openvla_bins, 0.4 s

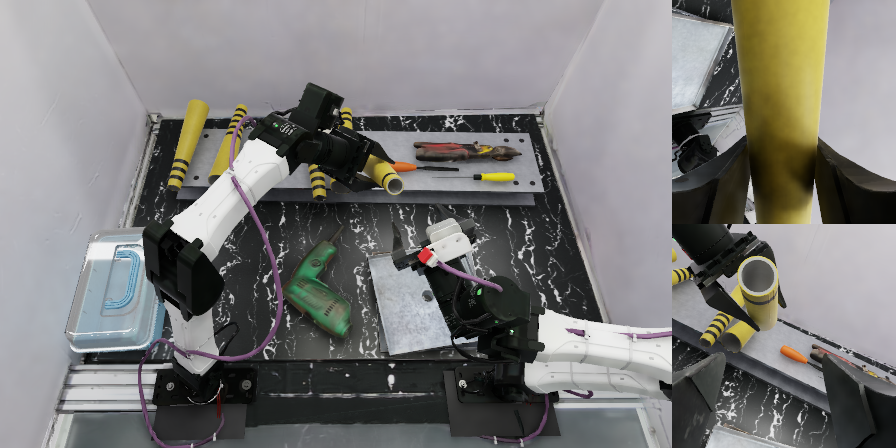R 134 -8 716, -35 -88 32, 91 -40 -12, 72. L 85 -102 834, 67 10 74, 40 -88 -25, 44. Camera 940, -1 -51 -86

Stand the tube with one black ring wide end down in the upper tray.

128 128 128 128 128 128 203 133 134 122 118 132 124 0
